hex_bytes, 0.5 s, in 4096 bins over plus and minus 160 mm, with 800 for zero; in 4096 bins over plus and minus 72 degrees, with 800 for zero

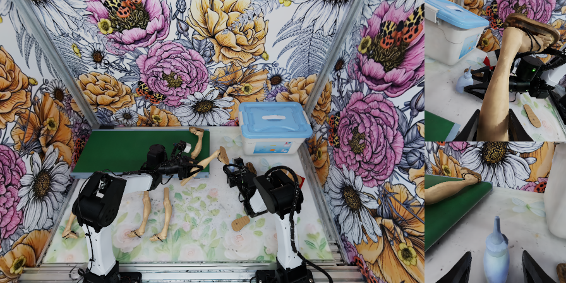R 93 854 565, -34 19 92, 94 0 35, 57. L -54 747 498, 98 13 14, 18 -41 -90, 32. Camera 901, 0 76 65, 100 0 0

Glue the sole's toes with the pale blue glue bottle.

7FF7FF80F800800800627800800800800800800FFF
